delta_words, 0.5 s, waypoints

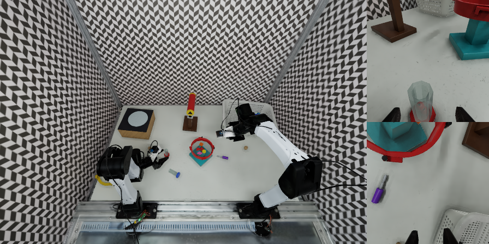R 245 708 464, -29 91 31, -20 -37 91, 27. L -119 839 410, 78 28 56, 58 0 -82, 59. Camera 881, 0 79 62, 100 0 0

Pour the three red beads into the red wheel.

R right 0 tipaway 0 open 1 L right 11 down 2 away 16 ccw 2 open 1
